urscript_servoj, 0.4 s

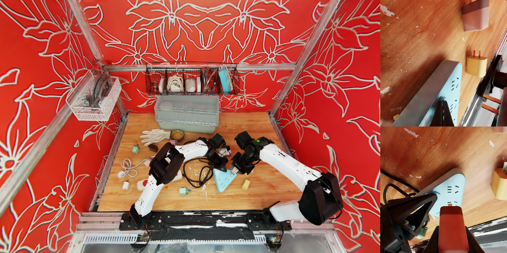R joints 25 81 61 -64 -12 70, 215 -165 120, -1 23 -97, -71 -69 -16, 26. L joints -48 127 94 -39 37 -16, 244 -125 53, -29 -59 -75, -51 -57 65, 0. Camera -128 63 883, 64 1 -77, 0 -100 -1
servoj([0.4411, 1.4183, 1.0687, -1.1254, -0.2048, 1.2223]) # right
rq_move(182) # right
servoj([-0.8457, 2.2183, 1.6425, -0.6720, 0.6458, -0.2785]) # left
rq_move(255) # left

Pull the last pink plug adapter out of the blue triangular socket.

servoj([0.4339, 1.4074, 1.1018, -1.1536, -0.2030, 1.2078]) # right
rq_move(221) # right
servoj([-0.8433, 2.2194, 1.6420, -0.6789, 0.6163, -0.2748]) # left
